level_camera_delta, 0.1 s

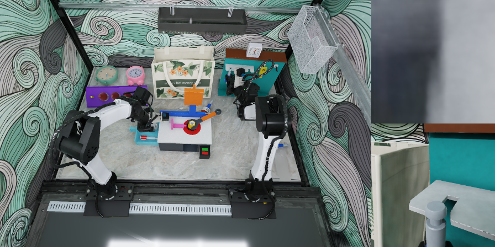R 229 769 735, -39 0 92, 92 0 39, 16. L -151 859 501, 30 94 17, 3 17 -99, 56. Camera 931, 1 86 51, 100 -1 0

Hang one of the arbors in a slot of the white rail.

R504500503500506500484 L500500500500500500499
